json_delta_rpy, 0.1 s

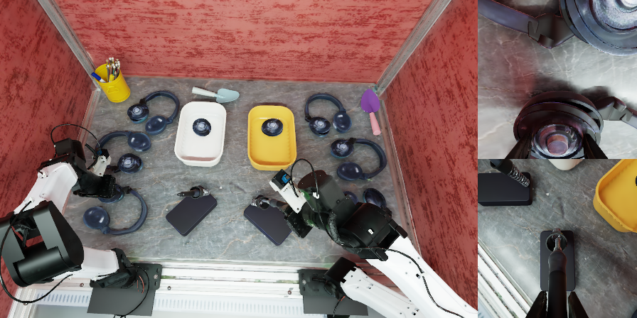R 164 -139 224, 36 40 -84, 75 -66 0, 16. L 246 408 45, 10 -1 -100, -2 -100 0, 44. Camera -26 -18 901, 43 0 -90, 3 -100 1

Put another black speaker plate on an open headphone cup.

{"right": {"position": {"x": 1.3, "y": 1.1, "z": -1.9}, "rotation": {"roll": -0.3, "pitch": 0.1, "yaw": 0.0}, "grip": 0.00}, "left": {"grip": 0.27}}
